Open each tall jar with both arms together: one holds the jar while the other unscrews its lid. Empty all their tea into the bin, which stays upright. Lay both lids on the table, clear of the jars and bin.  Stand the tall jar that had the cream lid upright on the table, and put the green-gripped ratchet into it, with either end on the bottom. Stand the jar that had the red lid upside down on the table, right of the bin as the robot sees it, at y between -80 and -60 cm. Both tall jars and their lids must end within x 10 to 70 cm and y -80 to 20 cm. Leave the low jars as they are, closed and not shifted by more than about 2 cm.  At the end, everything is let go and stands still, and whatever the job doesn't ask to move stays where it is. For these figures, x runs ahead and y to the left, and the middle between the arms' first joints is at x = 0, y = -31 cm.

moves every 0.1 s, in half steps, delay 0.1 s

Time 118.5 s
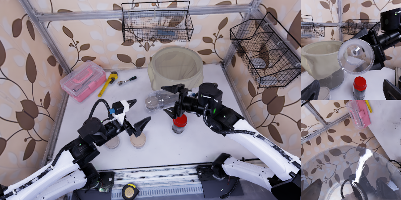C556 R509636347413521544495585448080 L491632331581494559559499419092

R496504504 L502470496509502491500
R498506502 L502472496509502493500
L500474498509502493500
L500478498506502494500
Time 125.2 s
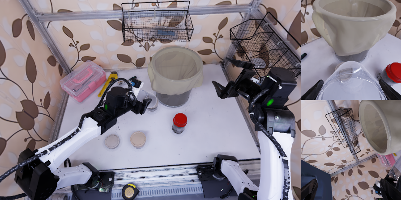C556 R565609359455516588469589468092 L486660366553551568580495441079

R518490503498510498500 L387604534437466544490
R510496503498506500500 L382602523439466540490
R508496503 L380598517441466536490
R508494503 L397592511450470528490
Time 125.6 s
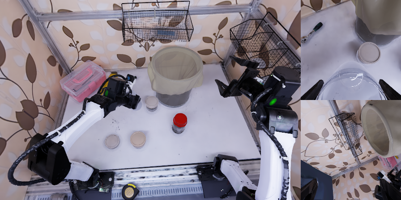C556 R567608359457517589469589468092 L470674374529577558591497458079

R506494502 L413586508460476523490
R506494502 L442576502473484514490
R506496502 L462568501483488509490
L478558496488494505490
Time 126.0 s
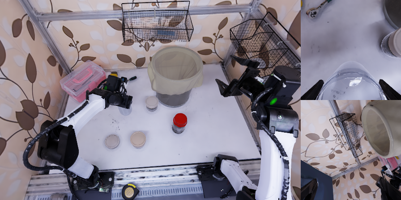C556 R567608359459517589469590469092 L459686377516586548595500469079

L487558491490496503490
L487548489490498503490
L489536487490498503490
L489522489492498501490
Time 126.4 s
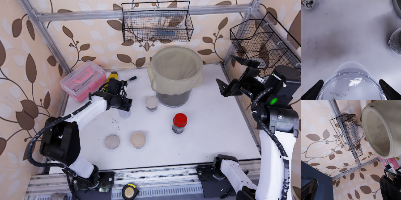C556 R567608360459517590468589468092 L459693376515588546595500469079

L491518491494498502490
L491518489492498501490
L491516489492498501490
L491514489492498501490
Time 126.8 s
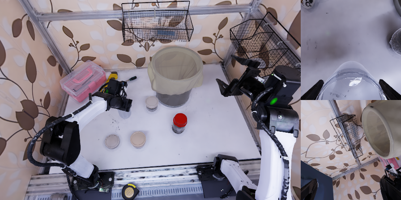C556 R568608360459517590468589469092 L459693376515587546595500469079

L491514489492498501490
L491514489492498501490
L493514489492498503490
L497510490494500502490
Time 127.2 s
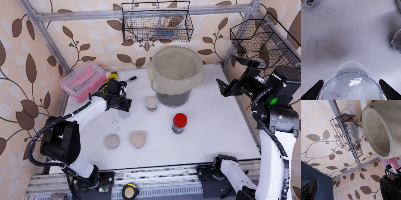C556 R568608360459517590468589468092 L458694376514588545595500470079

L499506492
L499506492
L499506492
L499506492
L497506492
L497506492
L497506492
L499504492
L499504492
L498504494
L498504496
L498504496
L498504496
L498504496
L498504496
L498502496
L498502496498500502515
L498504496498500502515
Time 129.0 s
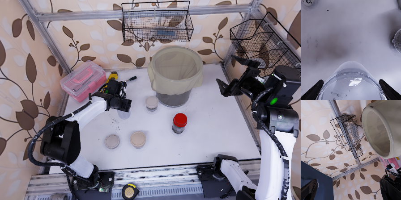C556 R568608360459517590468589468092 L458694376514588545595500470079

L498502496498500502514
L505490512
L510476529512500497500
L512476531512500495500
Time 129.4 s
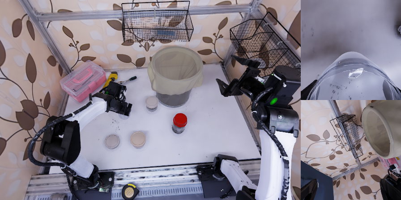C556 R568608360459517590468589468092 L456698371512592538595500470092

L509472521510500497500
L503468508506500498500
L497454486
L490438467498500500500
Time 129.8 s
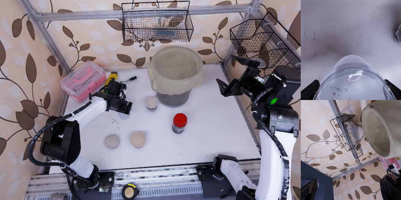C556 R568608360459517590468589468092 L456696372512591540595500470092

L491412455500502502500
L494392451
L518394451504514504500
L538406451501522508500
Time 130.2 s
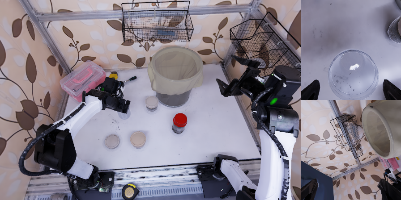C556 R568608360459517590468589468092 L455682368513590542595501470092

L582426450499536508500
L610440450497546510500
L628458447494550506500
L636474450488550505500
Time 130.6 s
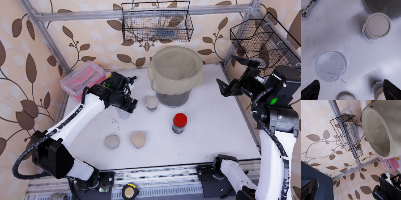C556 R568608360459517590468589468092 L473669362521589540586503449092

L636494448484546503500
L638500444482544501500
L641506442482540497500
L640508446484536497500
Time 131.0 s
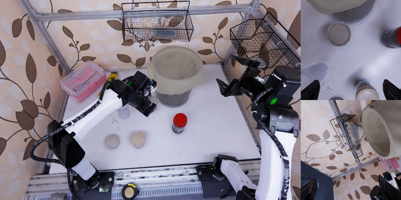C556 R568608360459517590468589468092 L496669356528592529571501430092

L642514452488530497500
L644520456492526499500
L631522461498520500500
L619520467502516500500
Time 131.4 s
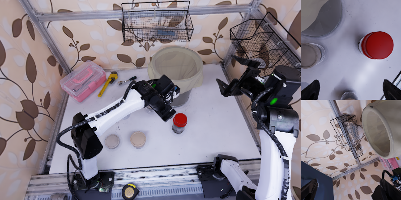C556 R568608360459517590468589468092 L521672350533592522558498419092

L584514476504510500500
L561508486504506500500
L529502494
L512498497
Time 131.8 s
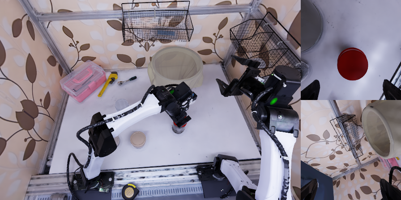C556 R568608360459517590468589468092 L533674346535591520552499415092

hold
hold
hold
L506504500502498500500
L510510505
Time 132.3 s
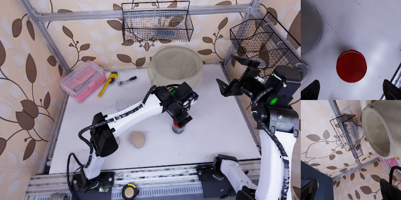C556 R568608360459517590468589468092 L533674346534591521553500415092

L513524509502500498500
L519536513502500496500
L521550514
L519564511
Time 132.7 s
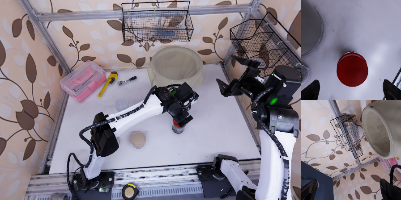C556 R568608360459517590468589468092 L535677348536591522553500415092

L515566509
L514560507500500502500
L510542503
L506532500500500502500
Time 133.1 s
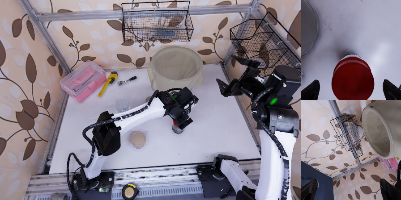C556 R568608360459517590468589468092 L536685349534591522553500415092

L502524500
L500520500
L500518500
L500516500
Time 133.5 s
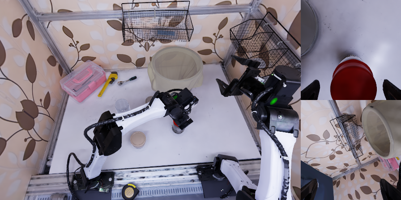C556 R568608360459517590468589468092 L536686349534591522553500416092

L500516498
L500516498
L500516498
L498512500
L500506500
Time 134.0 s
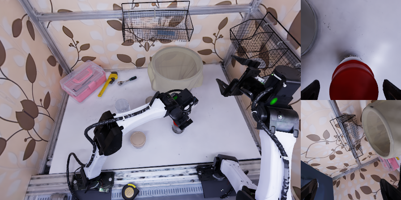C556 R568608360459517590468589468092 L536687349534592522554500416092

L500502500
hold
hold
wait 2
L498500500500500500460
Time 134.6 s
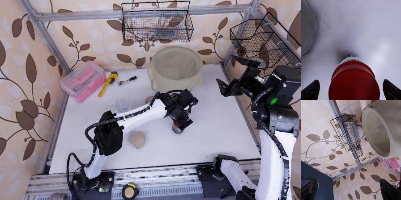C556 R568608360459517590468589468092 L536688349534592522554500416092

L498500500500500500460
L498500500500500500460
L498498498500500500460
L498498498500500500460
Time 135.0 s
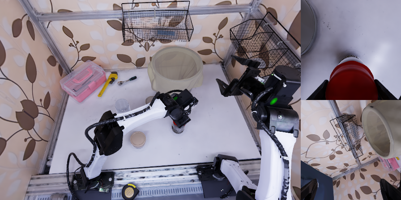C556 R568608360459517590468589468092 L536688349534592522554500416064

L498498498500500500460
L494494496498502502490
L488488493
L485466491500506504490
L481444487502512504490
L477414486514532503490
L478384492526550498490
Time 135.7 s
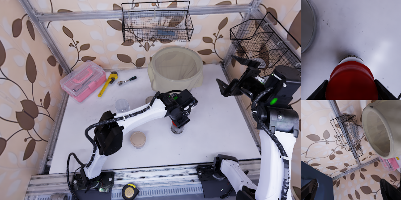C556 R568608360459517590468589468092 L534688347530593520550502414064

L476358498543574489490
L470340502555592484490
R486504495500494500500 L456344501563602483490
R475508488500488500500 L452360497567608483490
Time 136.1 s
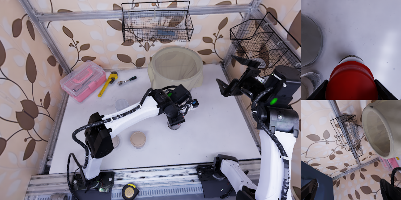C556 R568608360459517590468589469092 L528672347539589524517519403064

R446522474498474500500 L453372489570610479490
R418538464496462502500 L457374481572610473490
R393558450494448504500 L460362473577606462490
R386564440494442504500 L464346465582602450490
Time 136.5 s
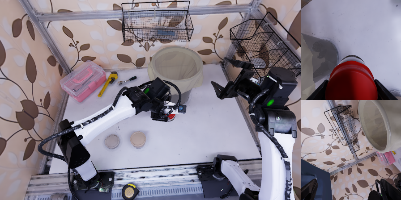C556 R558611356446518582473589463092 L516661345555580524474544414064

R387568434492438503500 L467332457585594440490
R387564430492438503500 L467322452585588432490
R397562430492442501500 L469332452577576433490
R407564433492446501500 L471344452571564437490
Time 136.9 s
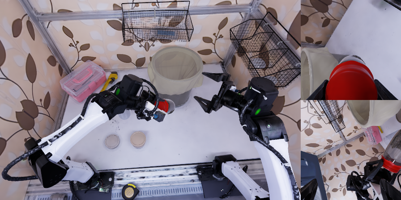C556 R540620345423519561485587453092 L506644341580556522462575446064

R436552447492460501500 L481378460554546452490
R455542459494470500500 L486406467539532465490
R476524476496482500500 L494428473528522474490
R485516483498488500500 L499442480521518482490
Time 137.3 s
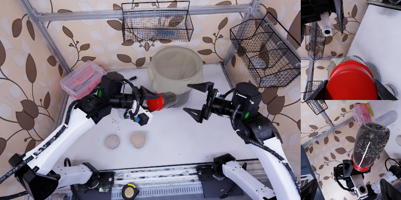C556 R532626339414521546493586449092 L503634339590539518469588464064

R493514489498492500500 L501450482517514485490
R493516489498494500500 L501450482515512485490
R493516489498494500500 L499450486515510485490
R495518492496494500500 L499450486513510485490
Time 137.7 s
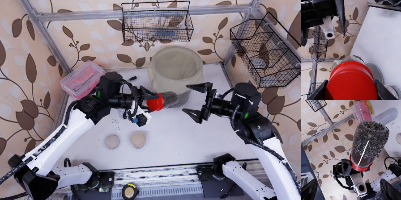C556 R531626339413520546493586449092 L503634338591538517469589467064

R494514494496496500500 L499456486513508489490
R496508496 L499466488509506491490
R498506498 L500478494506504494490
L500486498
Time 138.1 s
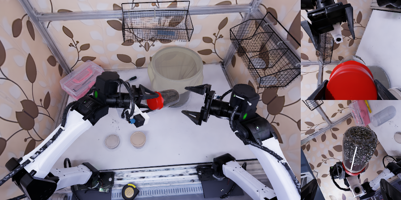C556 R531628338413521544494585448092 L503629336594532515473592472064

L500492502
L500494504
L500496504
hold
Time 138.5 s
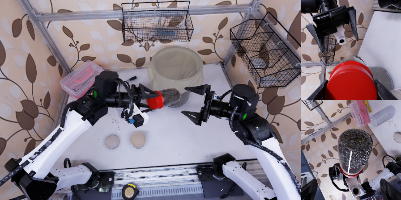C556 R531628338412521544494585448092 L503627336594531514474593474064

L500506504
L500506504
L500506502
L500506502
L500506502
L500506502
L500506502
L500506502
L500506502
L500506502
L500506502
L500504502
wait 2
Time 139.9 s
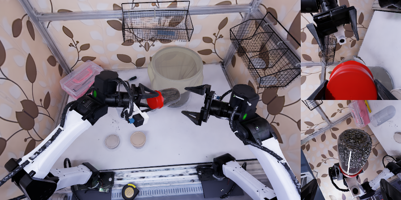C556 R531628338412521544494585448092 L503628337594531514473592473064

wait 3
R493498510502504500500
R489498519506508500500
R468504530506510500500
R451514541506512500500
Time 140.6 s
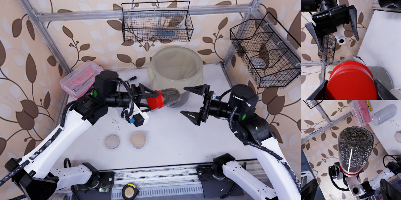C556 R528628338412519543494586449092 L503628337594532515473592473064

R434520547504510500500
R430522551504510500500
R436516549504510500500
R443510544504508502500
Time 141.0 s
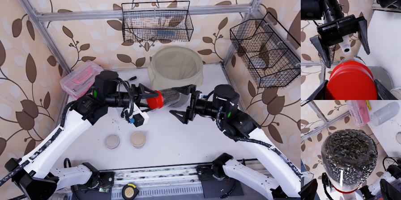C556 R516634343412522541497585447092 L503628337594532515473592473064

R459506533502506500500
R470502522
R485498515
R493494510
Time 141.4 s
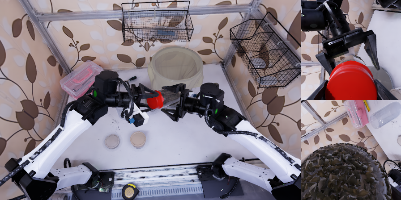C556 R510637346412523541497585447092 L503628337594532515473592473064

R499494510
R499498508
R499500508
R499500508
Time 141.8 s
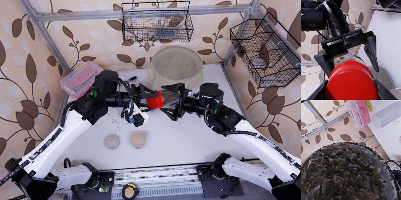C556 R510636346412522543496585448092 L503628337594532515473592473064

R498500506
hold
hold
hold
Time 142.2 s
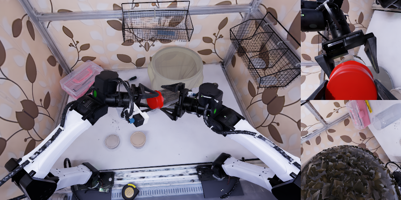C556 R510636347413522544496585448092 L503628337594532515473592473064

hold
hold
hold
hold
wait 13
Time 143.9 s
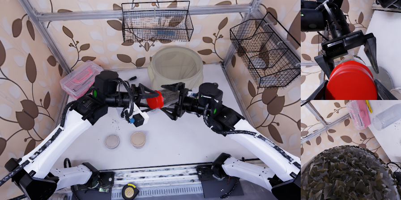C556 R510636347413522544495585448092 L503628337594532515473592473064

R500500500498498500460
R500500500498498500460
R502502500498500500460
R502504498498498500460
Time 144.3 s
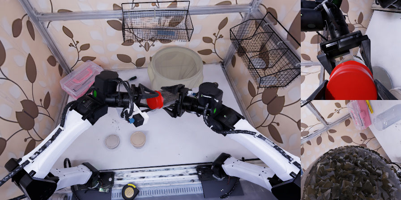C556 R510636348413522544495586448073 L502628337594532515473592472064

R502504498498498500460
R500504496498498500460
R500504494 L504488504491494491490
R500504494 L506478506481488481490
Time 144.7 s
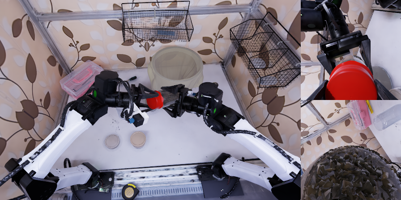C556 R510636348413522544495585448073 L502628337594532515473592471064

R500504496 L505474508464480467490
R498504496 L503470510451472456490
R498504496 L499472508444468450490
R498502496 L497472510438464445490
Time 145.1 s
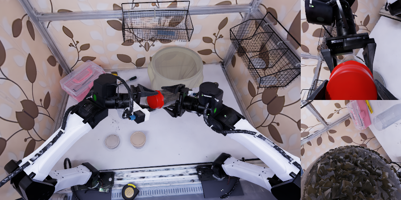C556 R510636348413522544495585447073 L503628337596522519490586450064

R498502496 L493474512436462445490
L491474513434462445490
L489476515434460443490
L489478517434460443490
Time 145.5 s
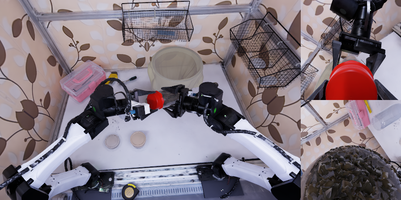C556 R510636347413523544495585447073 L503628337595509530517565426064

L485482519434458443490
L482486521434456445490
L480490521432456445490
L479494518432456445490
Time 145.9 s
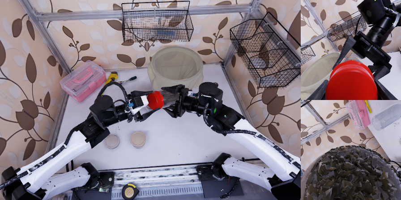C556 R510636347413522544495585447073 L503627338589501545542532415064

L479498516434456447490
L477500514434458449490
L477502506443464456490
L478504500450470464490
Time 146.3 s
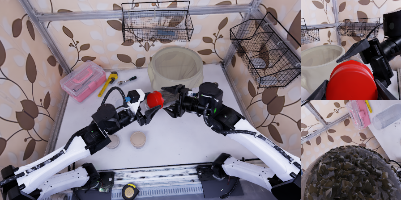C556 R510636347413522544495585448073 L502627338580498559559495420064

L469502490468480478490
R502504502 L463500479479488488490
R502504504 L452494472488492495490
R502504504 L448490468494494500490
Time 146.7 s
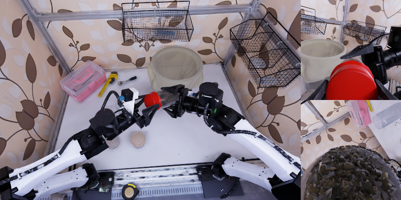C556 R510635347412521543496585448073 L498624335576498565563480425064

R502504504 L456492473496496500490
R502504504 L469496480498498502490
R502504504 L487510491
R502504504 L496516496496500506490
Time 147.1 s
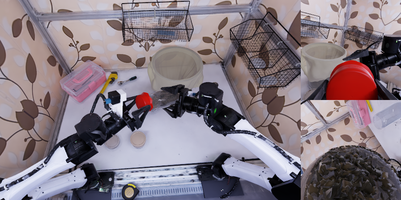C556 R510636347412522543496585448073 L492620331575494566563479425064

R502504504 L498516498496500506490
R502502504 L498514498496498504490
R502502504 L498512498
R502502502 L498510500
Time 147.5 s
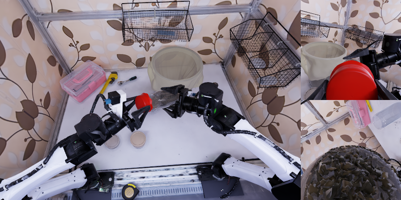C556 R510636347412522543496585448073 L492621331575495566563479426064

L498510500
L498508500
L498506500
L500504498
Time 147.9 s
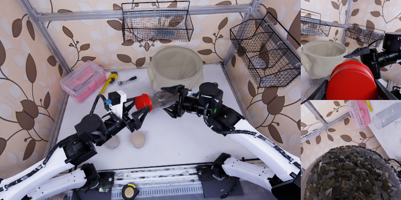C556 R510636347412522543496585448073 L491621331575496566564479426064

L502504500
L502504500
L502504502
L502504502
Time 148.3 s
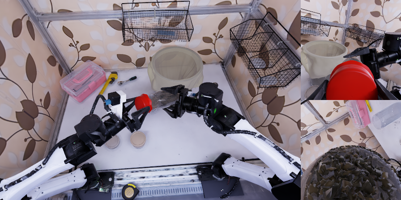C556 R510636347412522543496585447073 L491621330575496566564478426064

hold
L502504502
hold
R505494514504506496490 L490514505498498506490
R510488527506510494490 L477526508495494510490
R520470558513520491490 L450550520491484517490
R530444586519526489490 L426568529488476523490
R546422616527536488490 L405592541482468531490
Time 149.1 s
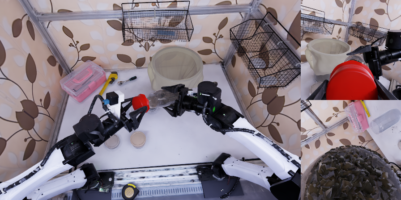C556 R512636353417526549496585448073 L485625333570501572570479432064

R557418630529540486490 L398608547475464536490
R568436637525542482490 L398620549469462540490
R574452640522542480490 L404630547463464541490
R582468636518542477490 L409638543457468543490
